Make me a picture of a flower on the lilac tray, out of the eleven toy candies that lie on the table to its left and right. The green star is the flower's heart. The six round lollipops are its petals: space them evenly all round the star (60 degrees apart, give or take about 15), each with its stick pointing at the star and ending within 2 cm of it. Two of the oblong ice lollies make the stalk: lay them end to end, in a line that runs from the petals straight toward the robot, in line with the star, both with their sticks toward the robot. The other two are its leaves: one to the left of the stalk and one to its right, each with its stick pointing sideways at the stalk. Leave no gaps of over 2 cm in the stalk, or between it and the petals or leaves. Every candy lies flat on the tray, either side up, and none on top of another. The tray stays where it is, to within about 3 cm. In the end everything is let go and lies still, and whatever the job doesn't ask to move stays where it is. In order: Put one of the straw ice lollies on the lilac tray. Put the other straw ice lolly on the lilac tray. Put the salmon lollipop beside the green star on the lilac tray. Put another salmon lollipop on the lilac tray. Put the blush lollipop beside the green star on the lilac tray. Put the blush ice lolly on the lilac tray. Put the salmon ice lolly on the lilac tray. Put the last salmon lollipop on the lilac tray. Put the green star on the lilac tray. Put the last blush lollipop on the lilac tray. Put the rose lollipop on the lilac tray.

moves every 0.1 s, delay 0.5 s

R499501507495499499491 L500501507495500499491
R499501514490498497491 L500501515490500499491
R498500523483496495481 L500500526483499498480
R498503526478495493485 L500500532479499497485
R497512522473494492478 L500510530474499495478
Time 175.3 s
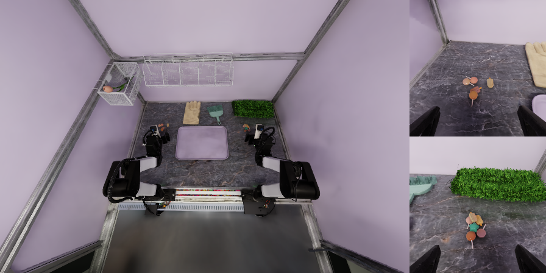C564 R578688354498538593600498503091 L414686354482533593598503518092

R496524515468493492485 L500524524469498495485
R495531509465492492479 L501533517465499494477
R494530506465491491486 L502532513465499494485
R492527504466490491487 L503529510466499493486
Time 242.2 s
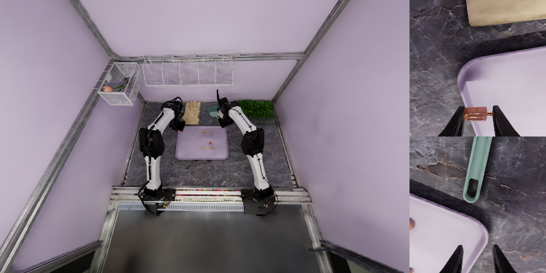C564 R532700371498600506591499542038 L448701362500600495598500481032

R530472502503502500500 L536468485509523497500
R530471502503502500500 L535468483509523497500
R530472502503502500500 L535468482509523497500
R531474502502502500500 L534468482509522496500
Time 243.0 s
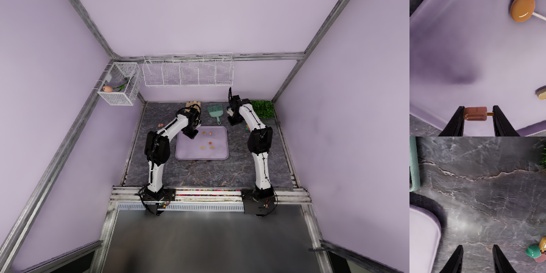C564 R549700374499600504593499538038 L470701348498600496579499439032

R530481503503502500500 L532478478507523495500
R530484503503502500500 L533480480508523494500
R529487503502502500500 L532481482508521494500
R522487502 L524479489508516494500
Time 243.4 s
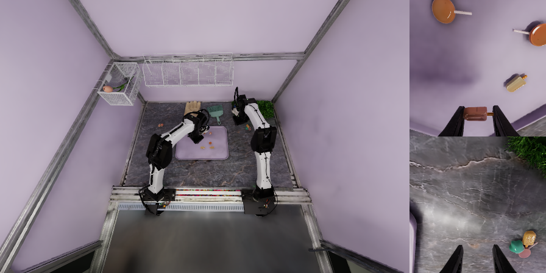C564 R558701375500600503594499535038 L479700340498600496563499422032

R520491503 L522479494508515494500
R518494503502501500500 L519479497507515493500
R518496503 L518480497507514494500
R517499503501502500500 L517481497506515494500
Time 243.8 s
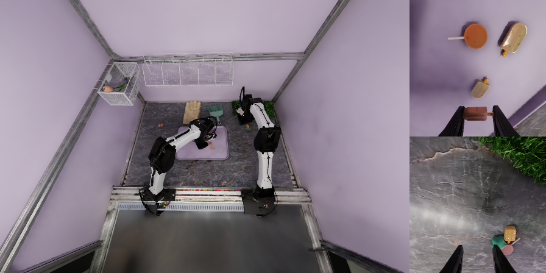C564 R567701375500600502594499533038 L488703330497600496543498410032

R515501503 L516482498506516494500
R512503502501503500500 L514483499506515494500
R509502502 L512482500505512495500
R507502502 L512483501505511495500
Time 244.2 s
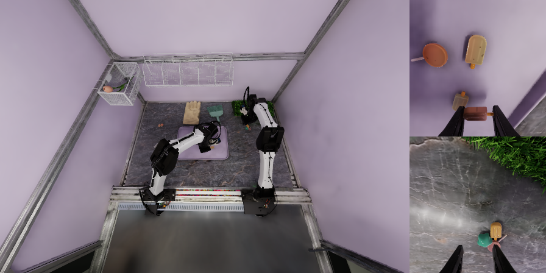C564 R573701376500600502595499532038 L493705326497600498529499404032

R507502503 L512484503505512495500
R507504503500503500500 L512486503505513495500
R507505502 L511487503504511496500
R507503501 L510487502504508496500
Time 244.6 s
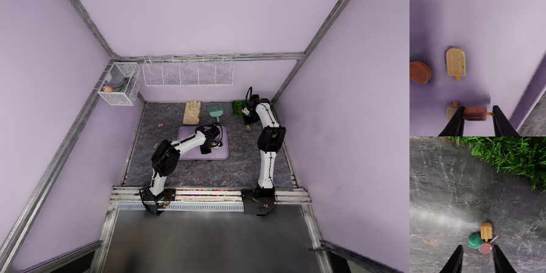C564 R576702376500600503595499531038 L495707325498600499516499401032

R506497503 L508487501503505497500
R506492503502502500500 L508487501503503497500
R505491504502502500500 L507487501503503497500
R505492504502502500500 L507486501503502497500
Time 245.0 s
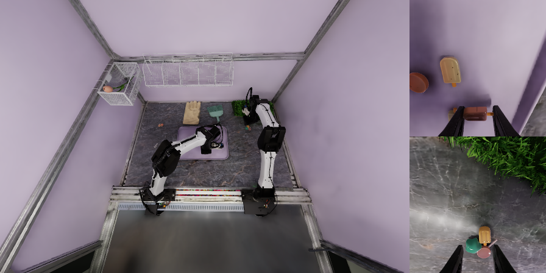C564 R577704377500600503595499531038 L496707325499600500506500400032

R505492504503502500500 L507486501503502497500
R505493503502502500500 L507486501503501497500
R503494502 L505487502503501497500
R501494501 L504487503503500497500
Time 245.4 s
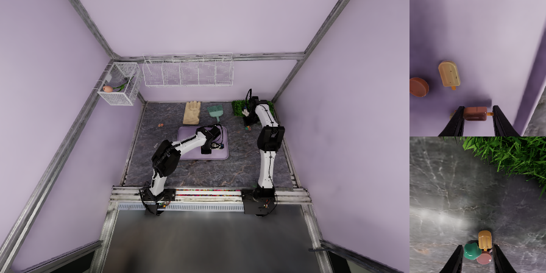C564 R577706376500600501595499530038 L497707325500600500502500400032

R500494501 L503487504502500497500
R499496501 L503489504502500497500
R499497500 L502493503
R499497500 L501497502
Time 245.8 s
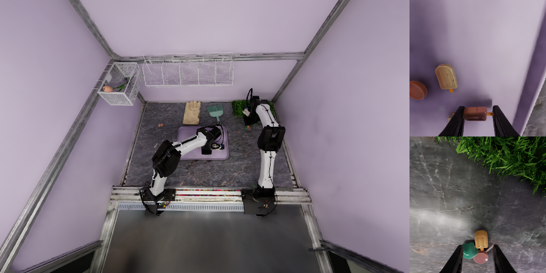C564 R578706377500600502596499529038 L498707324500600501500501400032

R499497500
R499497500
R500497500
R500497500
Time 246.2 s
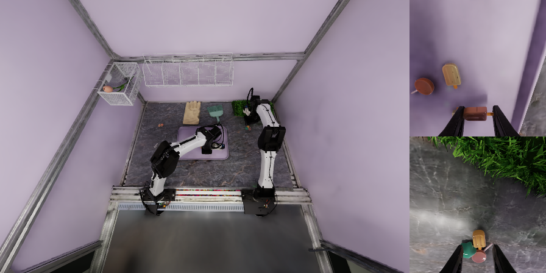C564 R579705378500600503596499529038 L498705325502600502500503400032

R500497500
R500497500
R500497500
R500497500
R500498500
R500498500
R500498500
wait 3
R501504500500502501500 L497505501499500501500
R501509501499503501500 L494511503498499502500
R500514501499504501500 L494515502497499503500
R501518501499505501500 L493518501497499504500
R501521500498504501500 L494521499496500505500
R501524498496503501500 L494524497495500505500
R500525496495502501500 L493523497495500505500
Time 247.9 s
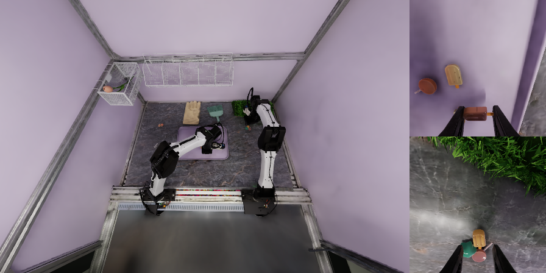C564 R579705378500600503596499528038 L499704325503600503499503400032

R501527495495502501500 L493521496496500505500
R500529496495501501500 L493519496496499504500
R501532495494501501500 L493519496496499504500
R500534494493501501500 L493521496496499505500
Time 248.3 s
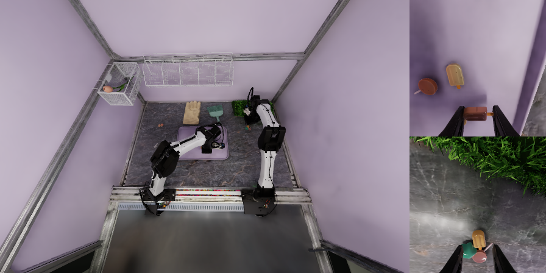C564 R579705378501600503597499525038 L498705326502600502500502400032

R500535493493501501500 L492523495495499505500
R500535493493501501500 L492523495495499506500
R500532494494501501500 L492522495495499505500
R500531494494501501500 L492519495496499505500
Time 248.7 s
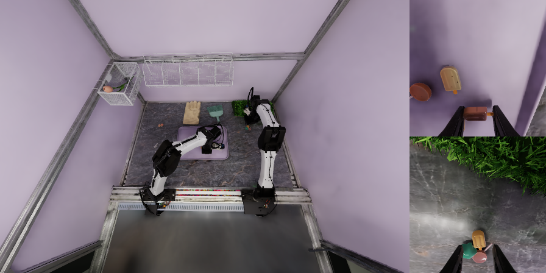C564 R579705378501600503597499524038 L498707325501600501499501400032

R500530494494501501500 L493516496496499504500
R500529494494501501500 L493516496496499504500
R500528494495501501500 L493516496496499504500
R501526495495500501500 L493516496496499504500
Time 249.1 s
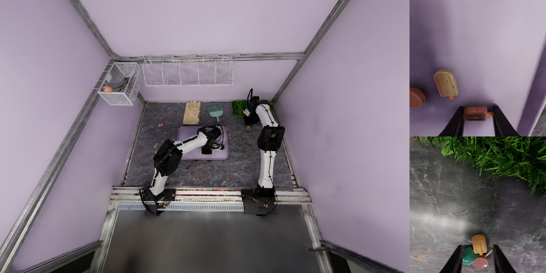C564 R579708377500600501597499524038 L498710325499600499499499400032

R500526495495500501500 L493516496496499504500
R500524495495500501500 L493516496497499504500
R501519495496500500500 L493516496497499504500
R501519495496500500500 L493516496497499504500
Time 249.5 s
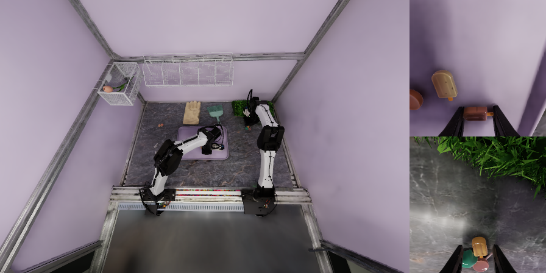C564 R579709377500600501597499524038 L498710325499600499499499400032

R501519494496500500484 L495508498499499502500
R501519494496500500484 L497500499500499500500
R500519494496500501481 L497500499500499500514
R499519493495500501489 L497500499500499500512
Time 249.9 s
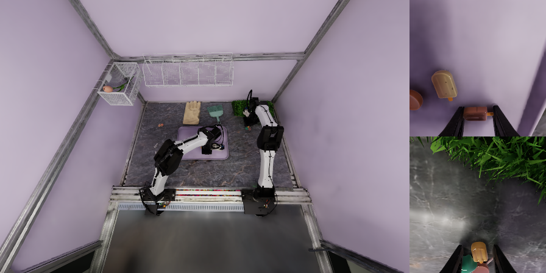C564 R579710377501600500597499524038 L498710325499600499499499400032

R500519493495500500494 L496500500501499501508
R500519493495500500500 L496500499
R500519493495500500500 L496501499
R500519493495500500500 L496500499
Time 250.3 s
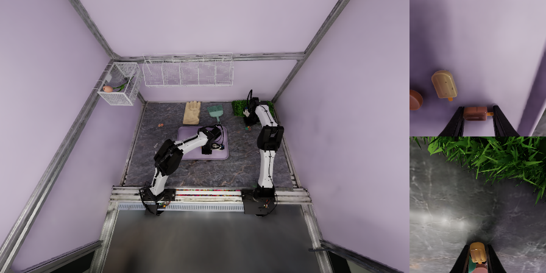C564 R579710378501600501597499524020 L498710325499600499499499400034

R500495499501500500507 L498486501503500498500
R500471505506500500500 L501472504506500496500
R497457498506501500500 L496458502505498496500
R494444493506502500500 L493447502505495496500
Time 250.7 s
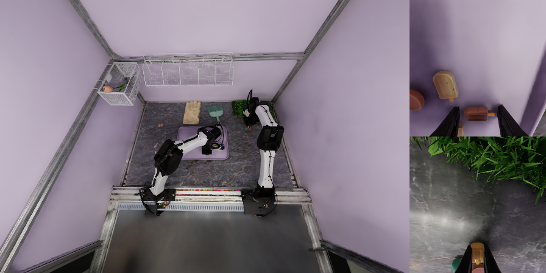C564 R579710378501600501597499524015 L498710325499600499500499400044

R483440491507502501500 L486453508503493497495
R475441491507502501500 L482464516502492499495
R466452491505502501500 L481476526502492499500
R460465490504501501500 L480483531502492499500
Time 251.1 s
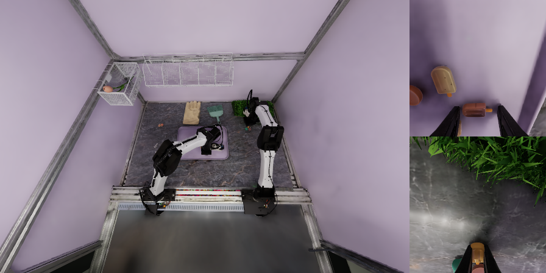C564 R579710378501600501597499524015 L497708325500600500500500400044

R461473489503502501500 L480487533502493500500
R464473489503503501500 L481491534502494500500
R466469493505504501500 L480496533501495500500
R466467494506504501500 L478501531500496501500
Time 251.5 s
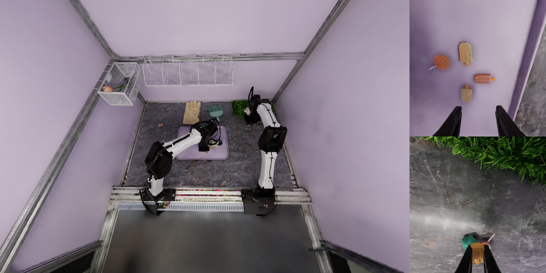C564 R576701376501600504598499520015 L493697328503600503506503400040

R466467492506503502500 L477502530500496501500
R466469490506503502500 L478500531500496501500
R466470490506503502500 L477499530501496501500
R466470491507504502500 L476499529501496501500
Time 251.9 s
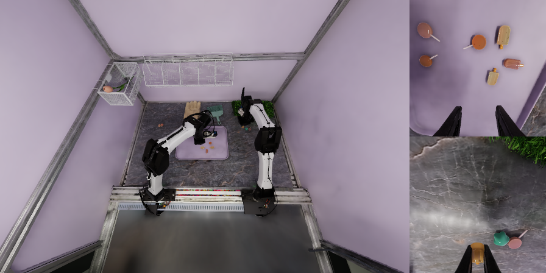C564 R564701373501600501598499520015 L486692339505600507517506402040

R466470492507504502500 L473500527500496501500
R466470491507504502500 L472500527500496501500
R466470491508503502500 L471500526500496501500
R467470490507503502500 L471500525500496501500
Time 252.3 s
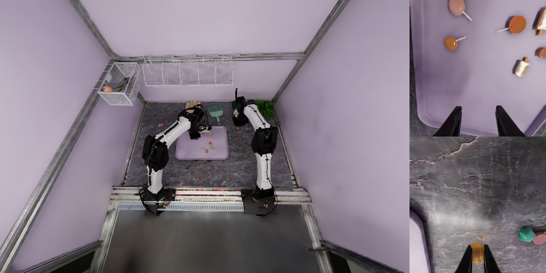C564 R555701369501600500598499518015 L477693349504600507525506403040

R468470489507503502500 L471500523500496501500
R469470489507504503500 L470501523501496501500
R470471487507504503500 L469502521500496501500
R469471487507504503500 L468501520500496501500
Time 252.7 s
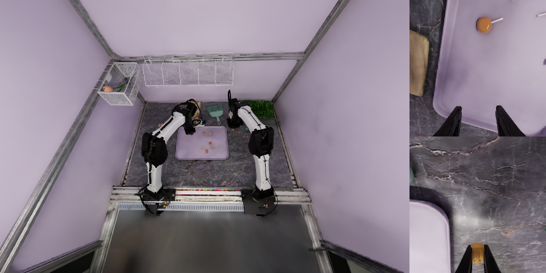C564 R545700366501600499599499515015 L468692358503600509533507406040

R469471487507504503500 L467501520501496501500
R468471486507503503500 L467501518500496501500
R470471484507503503500 L466501517500496501500
R471471483507503503500 L466501517500496500500
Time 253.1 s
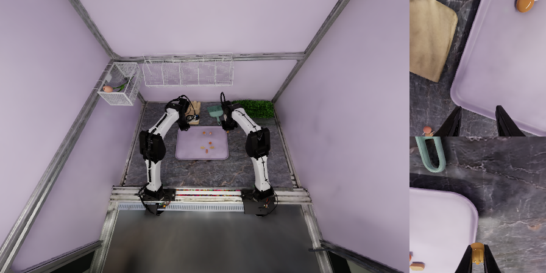C564 R535700361501600499599499513015 L457692365503599510540508409040

R471472483507504503500 L465502514500496501500
R471473484507504503500 L465502513500496500500
R472475484507504503500 L465503513500496500500
R472477483507504504500 L465505513500496500500
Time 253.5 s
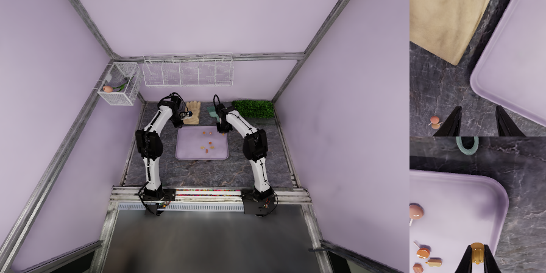C564 R526700356501600499599499510015 L446692371502599511547509412040

R473478483507504504500 L465508513500496500500
R472479484507504504500 L465510512500496500500
R471480485507503504500 L465513512500496500500
R472482485507503504500 L467513511500496500500
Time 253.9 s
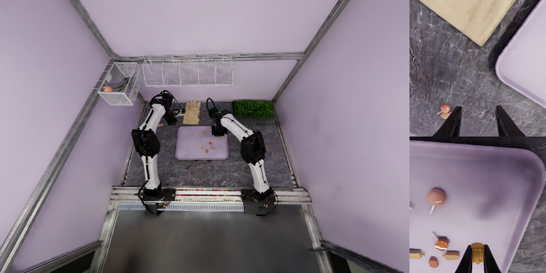C564 R518700349501600499600499508015 L433692376500599512554510416040

R479481490507503504500 L478511509
R482482492506503504500 L483511508500498500500
R483482495507503504500 L487510508501498500500
R484482495506502504500 L488510509
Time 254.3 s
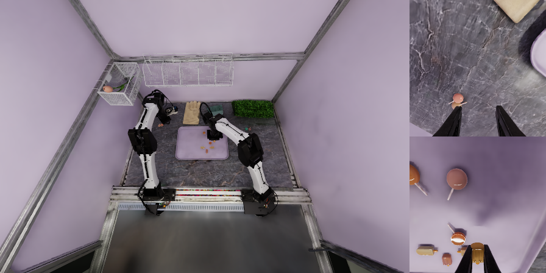C564 R510702342501600499600499505015 L420694380499599513560511421040

R484484495506502504500 L488511509501497500500
R486485497506502504500 L490511510501497500500
R488486498505502503500 L492510510502497500500
R491484499505501503500 L495507509502497500500
